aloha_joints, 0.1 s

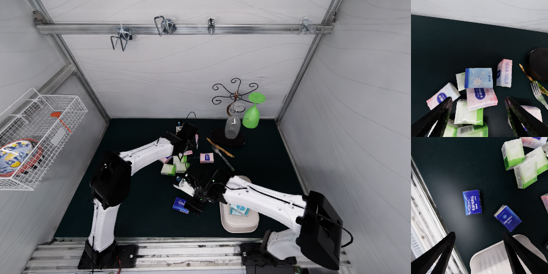R joints 56 85 61 -44 -2 -9, 182 -22 124, 17 34 -92, 91 -42 1, 81. L joints -37 124 98 -32 -29 -37, 475 51 106, 66 10 -75, 15 -99 0, 88. Camera -55 -60 793, 64 -1 -77, -2 -100 0
[-0.652, 2.158, 1.718, -0.562, -0.498, -0.654, 0.99, 0.975, 1.476, 1.061, -0.761, -0.043, -0.153, 0.91]

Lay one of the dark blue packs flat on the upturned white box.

[-0.640, 2.184, 1.741, -0.541, -0.503, -0.633, 1.00, 1.015, 1.576, 1.089, -0.665, -0.071, -0.202, 0.90]
